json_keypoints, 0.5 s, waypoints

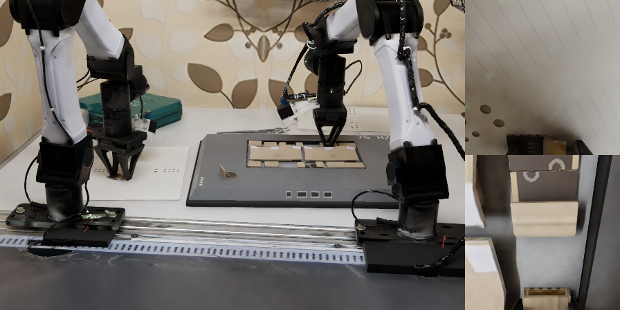R 375 -169 39, -1 0 -100, 100 7 -1, 26. L 218 264 15, 0 0 -100, -40 -92 0, 36. Camera -973 -93 534, 93 10 -37, 10 -99 0
{"right": {"points": [376.7, -168.9, 159.0, 352.5, -170.1, 39.3, 398.2, -166.9, 38.8]}, "left": {"points": [217.6, 263.7, 135.2, 206.6, 238.6, 15.1, 229.0, 289.5, 15.3]}}

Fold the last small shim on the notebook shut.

{"right": {"points": [375.7, -170.0, 159.0, 353.7, -174.9, 39.2, 397.0, -171.9, 39.0]}, "left": {"points": [215.3, 265.0, 132.6, 203.5, 240.8, 12.6, 225.7, 290.5, 12.7]}}
